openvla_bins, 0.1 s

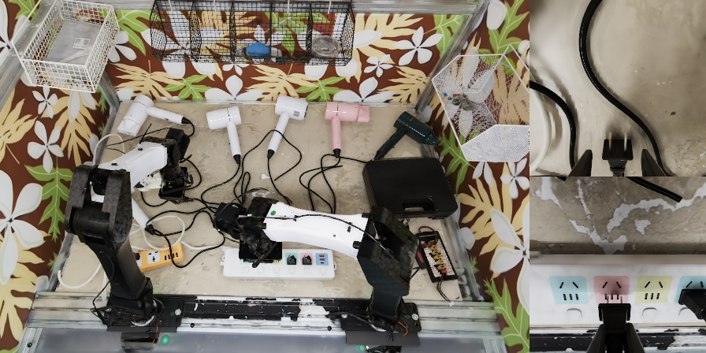R -8 210 829, 3 52 85, 100 1 -4, 16. L -267 59 976, -8 52 85, 3 -85 52, 41. Camera 898, -1 -52 -86

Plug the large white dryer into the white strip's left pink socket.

128 128 128 128 128 128 0 128 129 129 128 128 128 113
